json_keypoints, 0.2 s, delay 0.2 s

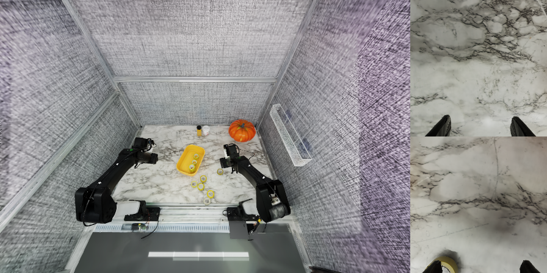R 314 -228 84, 50 8 -86, 21 -98 3, 66. L 304 285 133, 41 -4 -91, -10 -99 -1, 56. Camera -123 -70 878, 65 0 -76, 0 -100 0
{"right": {"points": [253.6, -237.1, 187.9, 304.5, -185.5, 82.9, 322.7, -269.9, 85.8]}, "left": {"points": [255.2, 289.6, 242.6, 300.1, 247.3, 132.8, 308.1, 323.3, 133.4]}}

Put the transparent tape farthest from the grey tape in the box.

{"right": {"points": [228.8, -205.2, 179.2, 257.0, -155.4, 65.5, 276.6, -238.3, 65.9]}, "left": {"points": [247.5, 300.8, 246.9, 290.3, 256.2, 137.3, 301.1, 331.1, 137.2]}}
